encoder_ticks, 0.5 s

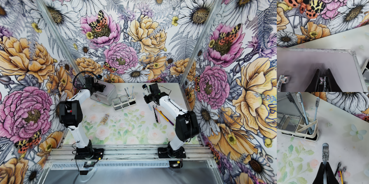R joints 21 93 72 -29 -9 -11, 398 -127 180, 54 36 -76, 57 -82 1, 7. L joints 3 112 85 -11 21 14, 546 271 176, 75 -32 -58, -37 -93 2, 17. Camera -149 -51 902, 65 -1 -76, -1 -100 0
2286,3102,2867,1715,1947,1921,7,2081,3317,3010,1922,2282,2212,17

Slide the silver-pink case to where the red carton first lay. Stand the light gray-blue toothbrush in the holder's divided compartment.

2373,2985,2773,1969,2047,2046,0,2091,3264,2978,1863,2092,2086,0
